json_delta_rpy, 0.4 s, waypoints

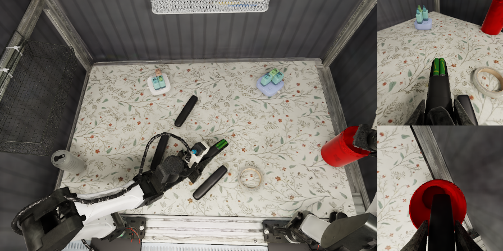R 261 -503 201, 38 -29 -88, -41 -90 13, 32. L 232 -9 121, 58 -70 -41, -77 -63 0, 33. Camera -1 -3 868, 42 7 -90, 2 -100 -6

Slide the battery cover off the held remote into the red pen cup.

{"right": {"position": {"x": -0.4, "y": 0.5, "z": -9.1}, "rotation": {"roll": -0.6, "pitch": -1.5, "yaw": 0.5}, "grip": 0.00}, "left": {"position": {"x": 0.0, "y": 0.0, "z": 0.1}, "grip": 0.00}}
